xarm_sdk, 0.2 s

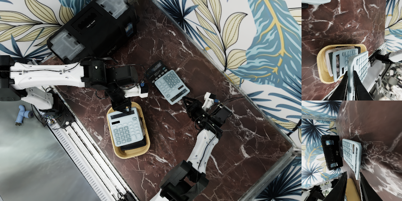R 491 -59 62, 7 89 -45, 1 -45 -89, 28. L 254 48 169, -5 -57 -82, -30 -77 56, 13. Camera 239 -108 923, 14 17 -97, 77 -64 0
right.set_servo_cartesian([491.1, -59.2, 61.7, -116.7, -2.1, -3.2])
right.set_gripper_position(253)
left.set_servo_cartesian([253.9, 48.2, 168.9, 145.7, -7.4, -15.9])
left.set_gripper_position(120)

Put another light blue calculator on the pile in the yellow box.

right.set_servo_cartesian([492.8, -62.8, 48.2, -115.7, -0.4, -1.7])
right.set_gripper_position(264)
left.set_servo_cartesian([254.0, 48.4, 169.1, 145.7, -7.4, -15.9])
left.set_gripper_position(5)
